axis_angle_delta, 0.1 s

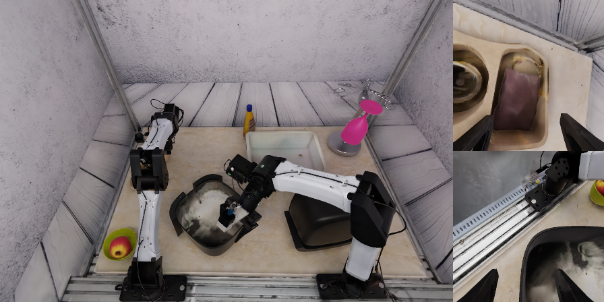R 121 64 176, -48 52 -70, 68 73 7, 60. L 563 378 72, 26 50 -82, 91 15 38, 71. Camera -176 53 880, 65 2 -76, 0 -100 -3

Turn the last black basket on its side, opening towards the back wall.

right position: 0.5 0.4 -2.3; rotation: 0.66 -0.71 -0.24 2.1; gripper: 6.0
left position: -0.5 -0.9 1.9; rotation: 0.11 -0.99 0.06 3.0; gripper: 7.2
